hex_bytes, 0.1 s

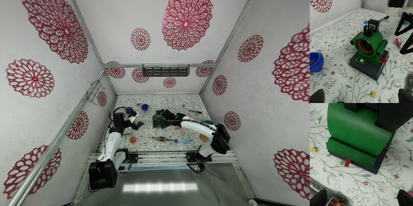R 91 745 396, -23 89 39, 89 3 46, 89. L -131 690 397, 76 37 54, 58 0 -82, 93. Camera 878, 0 76 65, 100 0 0

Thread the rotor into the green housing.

6F27C07EB8BF81F6CD0A3800800800800800800000
